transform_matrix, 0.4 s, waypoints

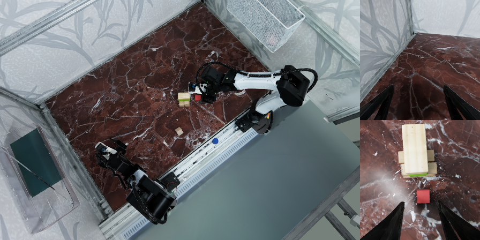R 249 -142 47, 28 36 -89, 79 -62 0, 60. L 312 395 70, 88 26 -40, 29 -96 0, 92. Camera -10 188 1064, 21 -16 -96, -60 -80 0
right matrix: 0.549 0.787 0.281 0.249 0.698 -0.617 0.363 -0.142 0.459 -0.003 -0.888 0.047; gripper: 0.060
left matrix: 0.380 0.285 0.880 0.312 0.110 -0.958 0.263 0.395 0.919 -0.003 -0.395 0.070; gripper: 0.092

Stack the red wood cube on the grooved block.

right matrix: 0.491 0.786 0.375 0.259 0.654 -0.617 0.437 -0.135 0.575 0.031 -0.818 0.048; gripper: 0.061
left matrix: 0.379 0.285 0.880 0.312 0.110 -0.958 0.263 0.395 0.919 -0.004 -0.395 0.070
